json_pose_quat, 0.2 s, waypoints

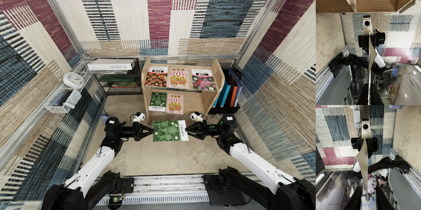R 207 -96 273, 1 100 -1, -6 -1 -100, 23. L 208 91 278, 0 -100 0, 0 0 100, 2. Camera -41 58 799, 63 -1 -78, -3 -100 -1
{"right": {"position": [0.207, -0.096, 0.273], "rotation": [0.702, -0.712, 0.027, 0.019], "gripper": 0.023}, "left": {"position": [0.208, 0.091, 0.278], "rotation": [0.708, 0.706, -0.002, -0.001], "gripper": 0.002}}

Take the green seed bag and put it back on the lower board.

{"right": {"position": [0.208, -0.094, 0.280], "rotation": [0.705, -0.709, 0.010, 0.003], "gripper": 0.022}, "left": {"position": [0.208, 0.091, 0.279], "rotation": [0.708, 0.706, -0.001, -0.002], "gripper": 0.000}}
